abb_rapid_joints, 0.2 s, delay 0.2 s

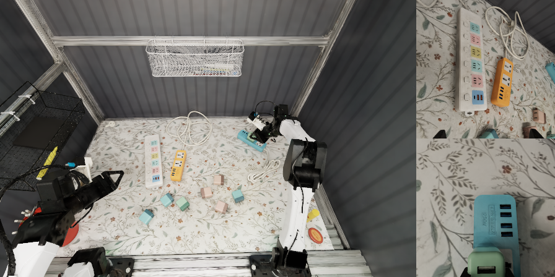R joints -10 134 111 -41 -32 -50, 552 -303 73, 43 48 -77, 74 -67 0, 26. L joints 5 38 36 -32 22 -29, 255 268 208, 79 -30 -53, 9 -81 58, 67. Camera -52 -61 793, 63 -1 -77, -2 -100 0
T_ROB_R: MoveAbsJ [-9.6,134.4,110.8,-41.2,-32.5,-50.0], vmax, fine, tool0;
T_ROB_R: g_MoveTo 25.7;
T_ROB_L: MoveAbsJ [5.3,38.5,36.4,-32.4,21.6,-29.5], vmax, fine, tool0;
T_ROB_L: g_MoveTo 67.2;

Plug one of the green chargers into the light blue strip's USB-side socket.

T_ROB_R: MoveAbsJ [-9.3,135.4,113.1,-44.2,-30.4,-50.1], vmax, fine, tool0;
T_ROB_R: g_MoveTo 10.1;
T_ROB_L: g_MoveTo 68.5;
